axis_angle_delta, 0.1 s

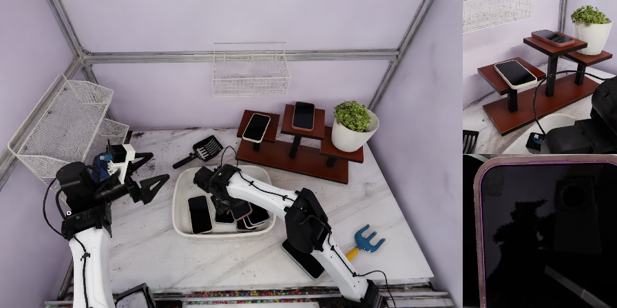R 344 37 58, 36 -23 -91, 29 -89 34, 81. L 287 250 339, 60 -80 -7, -80 -60 3, 89. Camera -116 57 878, 64 -1 -77, -2 -100 0

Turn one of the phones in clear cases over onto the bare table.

right position: -0.3 0.0 -1.0; rotation: -0.56 0.78 0.28 1.4; gripper: 8.1
left position: 0.0 0.0 0.0; rotation: 0.47 -0.88 0.12 0.2; gripper: 8.9
